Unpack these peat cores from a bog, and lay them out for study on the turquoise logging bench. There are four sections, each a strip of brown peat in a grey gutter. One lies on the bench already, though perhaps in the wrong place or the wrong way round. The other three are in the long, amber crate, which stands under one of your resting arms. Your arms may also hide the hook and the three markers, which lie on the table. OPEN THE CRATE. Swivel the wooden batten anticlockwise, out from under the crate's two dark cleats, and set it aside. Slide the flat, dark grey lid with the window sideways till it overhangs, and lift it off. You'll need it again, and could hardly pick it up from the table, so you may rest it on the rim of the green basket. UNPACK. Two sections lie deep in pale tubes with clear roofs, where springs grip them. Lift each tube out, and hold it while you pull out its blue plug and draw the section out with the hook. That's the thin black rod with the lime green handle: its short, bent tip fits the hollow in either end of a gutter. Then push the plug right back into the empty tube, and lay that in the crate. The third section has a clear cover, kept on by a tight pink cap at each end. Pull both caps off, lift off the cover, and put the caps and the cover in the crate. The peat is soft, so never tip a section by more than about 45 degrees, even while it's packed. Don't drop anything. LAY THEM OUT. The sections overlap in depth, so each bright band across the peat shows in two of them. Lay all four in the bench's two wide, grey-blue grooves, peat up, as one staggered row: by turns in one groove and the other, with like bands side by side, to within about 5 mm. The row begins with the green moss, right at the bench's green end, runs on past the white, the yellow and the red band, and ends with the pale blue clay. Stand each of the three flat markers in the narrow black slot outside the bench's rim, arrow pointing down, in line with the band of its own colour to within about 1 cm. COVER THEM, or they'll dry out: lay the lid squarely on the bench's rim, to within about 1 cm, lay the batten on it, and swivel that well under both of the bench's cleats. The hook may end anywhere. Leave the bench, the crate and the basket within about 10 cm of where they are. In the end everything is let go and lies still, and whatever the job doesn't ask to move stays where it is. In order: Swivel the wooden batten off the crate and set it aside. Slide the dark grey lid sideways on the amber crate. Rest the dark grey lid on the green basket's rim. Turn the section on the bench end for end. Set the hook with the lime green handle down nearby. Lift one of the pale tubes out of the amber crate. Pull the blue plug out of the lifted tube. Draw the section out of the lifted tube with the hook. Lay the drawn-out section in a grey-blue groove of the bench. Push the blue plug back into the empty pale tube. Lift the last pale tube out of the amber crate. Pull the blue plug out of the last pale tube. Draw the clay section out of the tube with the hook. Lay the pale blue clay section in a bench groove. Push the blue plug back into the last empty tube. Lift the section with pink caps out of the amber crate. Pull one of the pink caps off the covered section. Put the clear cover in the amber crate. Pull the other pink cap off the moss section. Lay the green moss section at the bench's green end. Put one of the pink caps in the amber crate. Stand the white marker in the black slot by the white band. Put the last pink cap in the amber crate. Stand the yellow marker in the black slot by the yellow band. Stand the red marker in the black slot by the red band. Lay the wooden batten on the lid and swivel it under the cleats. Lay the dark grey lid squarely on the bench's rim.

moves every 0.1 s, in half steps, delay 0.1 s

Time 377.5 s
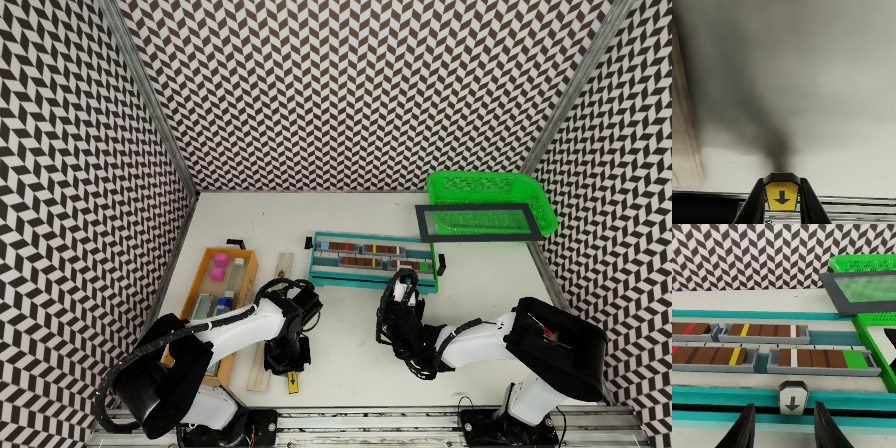C550 R541690361505526596600498495036 L478713312503599485599499511021

R524486483496502501500 L527440543536498506490
R539490493487498501500 L526440547537496509490
R534492496489498502500 L523448540532498505490
R546490494479490503500 L533440551538498503490
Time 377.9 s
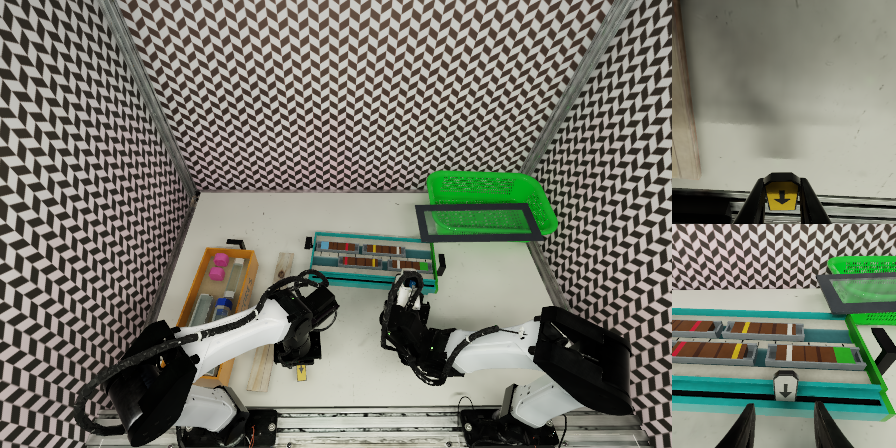C550 R543688359504528596600498496036 L482707317500600499600500508021

R562498490467482499500 L536438556544498504490
R556504490471484499500 L532444549536498502490
R555506486468478497500 L538442556541498501490
R557526483459470490500 L539442562545498502490
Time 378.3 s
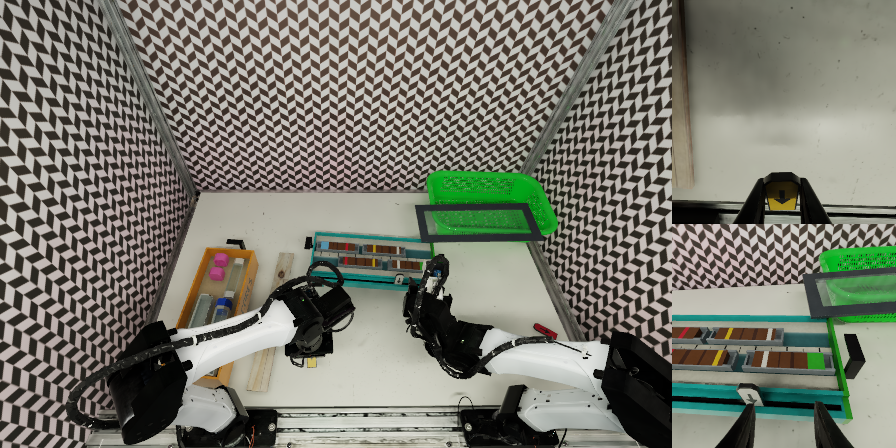C550 R552683359499536593600503500036 L487701322498599516600501505021

R547530482464474487500 L535450553536498502490
R551522477463472489505 L544446559541500499490
R548530472458464488505 L546442568548500499490
R542526479463472489500 L540448557539500499490
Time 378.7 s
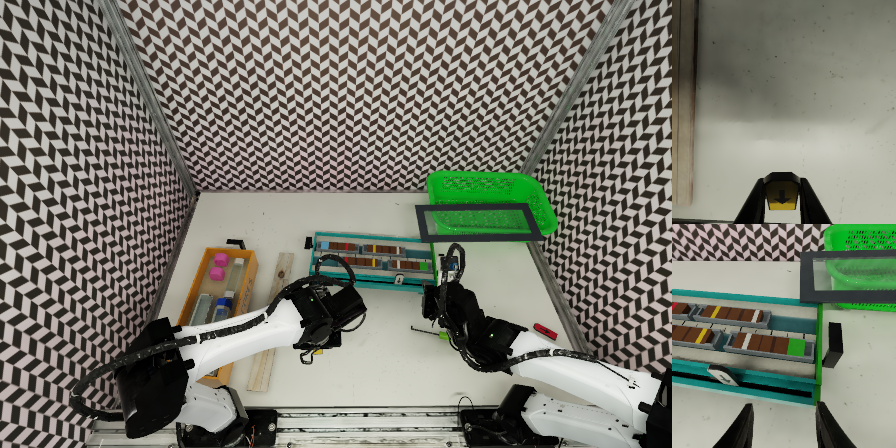C550 R562684357492550586600501509039 L492697328496595531600503503021

R544516477465468492500 L549442565544500496490
R538510476461462493500 L553438570550500497490
R533500483470470495500 L546446558542500495490
R534496479470466495500 L553440564546502494490
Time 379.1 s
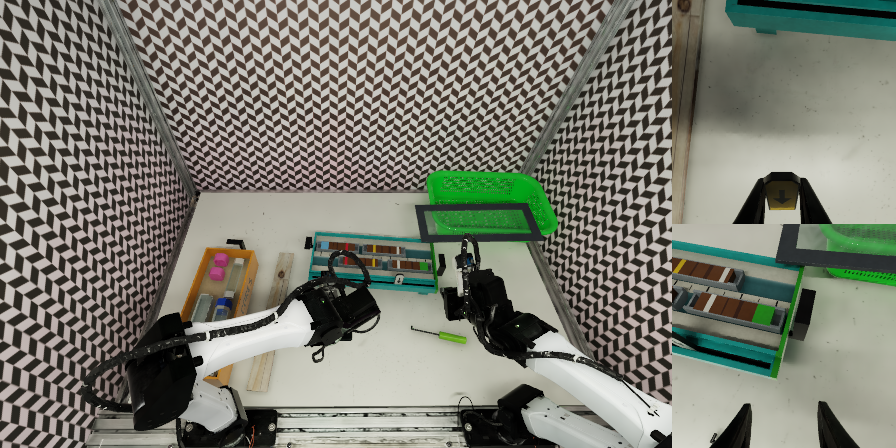C550 R576688356490567573599498515040 L499692335496587550600505501021

R536504476466460494500 L555434572550502495490
R533500481474468496500 L549440561542502495490
R536502480471466493500 L556436567546504494490
R537506474467460492500 L560432569551506493490
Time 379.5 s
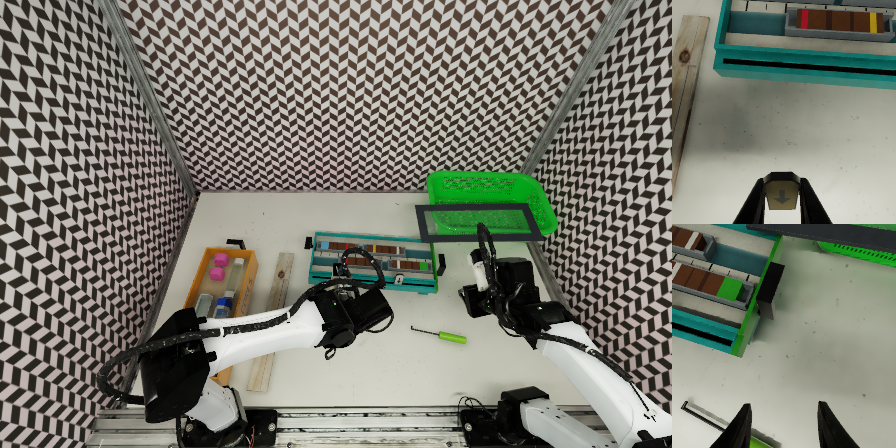C550 R583689354486577563597497526040 L503689342497578562600505500021

R535500483475468494500 L552440559543504494490
R539502480473466494500 L559436565547506492490
R543504475471462491500 L566430571551506491490
R535500483477470495500 L556438558543504492490
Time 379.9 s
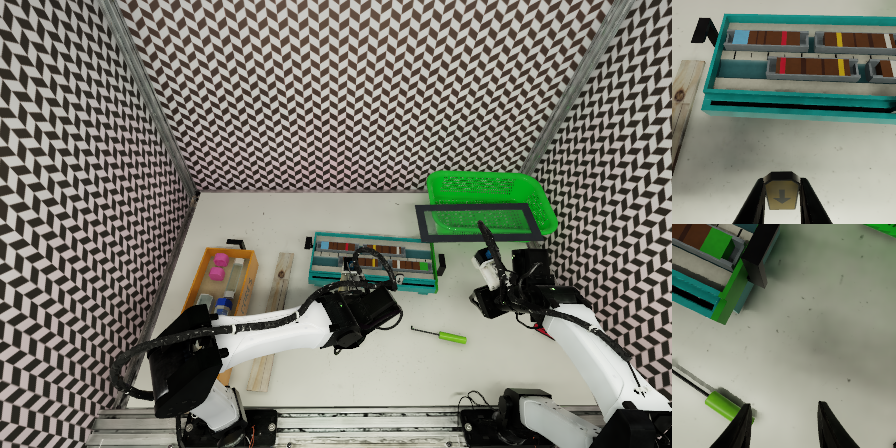C550 R591691351483586548593497538040 L509685349499566575600505497021

R543504481475470492500 L559440563547504492490
R549508476472466489500 L564438568551506491490
R539502482477474493500 L553446555543504492490
R548506480476472490500 L554456560545504492490
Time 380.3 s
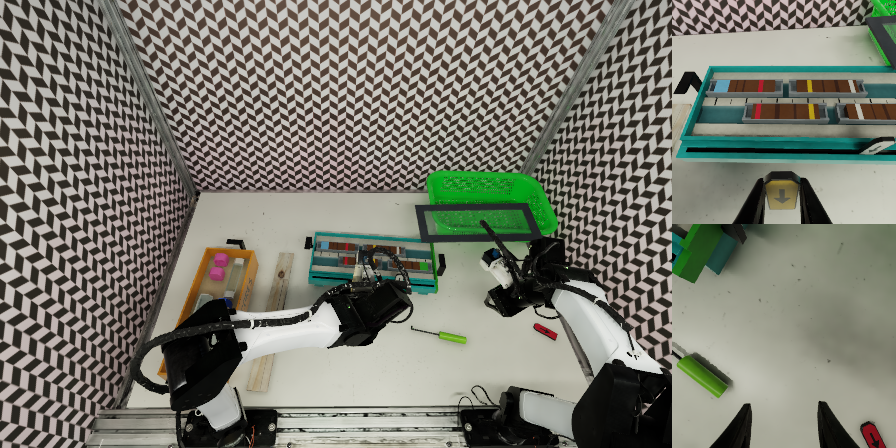C550 R601693350484593533588498548040 L518681357504551586600504493021

R557508474471470485500 L557458565549504491490
R576514475466468480500 L549486555543502492490
R586518473463468475500 L534510541535500492490
R583522468463466473500 L518512527526498487490
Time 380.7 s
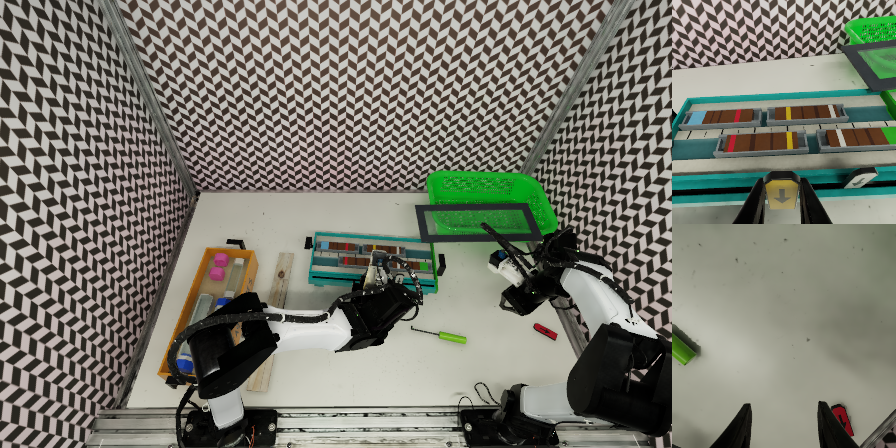C550 R611695349489598519581497559040 L525684363508537593599507489021

R585522469461464472500 L513508522520496486490
R587524469462466471500 L510488519516496485490
R585524471464468471500 L508476516511496486490
R562516473472476479500 L505470515511496488490
